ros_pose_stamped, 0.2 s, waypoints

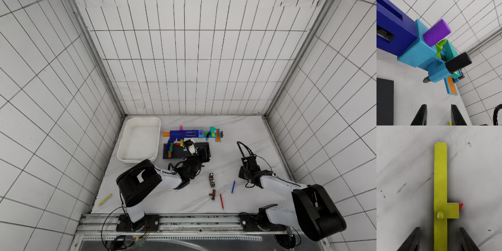R 254 -285 17, 48 -16 -86, -33 -94 -1, 41. L 333 -36 179, 87 -48 -10, -25 -61 75, 22. Camera -120 61 893, 65 0 -76, 0 -100 0
right_pose: {position: {x: 0.2535, y: -0.2854, z: 0.0167}, orientation: {x: 0.951, y: -0.164, z: 0.258, w: 0.040}}
right_gripper: {position: 0.0407}
left_pose: {position: {x: 0.3331, y: -0.0360, z: 0.1792}, orientation: {x: 0.729, y: 0.129, z: 0.522, w: 0.424}}
left_gripper: {position: 0.0218}

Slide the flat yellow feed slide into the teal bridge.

right_pose: {position: {x: 0.2513, y: -0.2854, z: 0.0129}, orientation: {x: 0.951, y: -0.161, z: 0.261, w: 0.034}}
right_gripper: {position: 0.0406}
left_pose: {position: {x: 0.3334, y: -0.0357, z: 0.1800}, orientation: {x: 0.728, y: 0.128, z: 0.524, w: 0.423}}
left_gripper: {position: 0.0212}
